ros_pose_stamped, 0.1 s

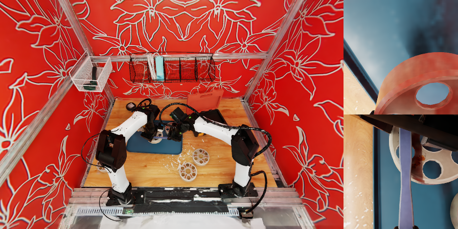R 285 54 128, 8 54 -84, 99 -16 0, 12. L 305 164 99, 0 0 -100, 86 -51 1, 41. Camera -143 45 865, 64 -2 -77, -5 -100 -2
right_pose: {position: {x: 0.2845, y: 0.0539, z: 0.1283}, orientation: {x: -0.730, y: -0.622, z: -0.215, w: 0.185}}
right_gripper: {position: 0.0121}
left_pose: {position: {x: 0.3051, y: 0.1641, z: 0.0987}, orientation: {x: 0.868, y: 0.497, z: 0.000, w: 0.003}}
left_gripper: {position: 0.0407}

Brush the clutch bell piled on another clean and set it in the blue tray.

right_pose: {position: {x: 0.2745, y: 0.0439, z: 0.1195}, orientation: {x: -0.735, y: -0.624, z: -0.195, w: 0.179}}
right_gripper: {position: 0.0000}
left_pose: {position: {x: 0.3048, y: 0.1645, z: 0.0987}, orientation: {x: 0.867, y: 0.498, z: 0.000, w: 0.002}}
left_gripper: {position: 0.0205}
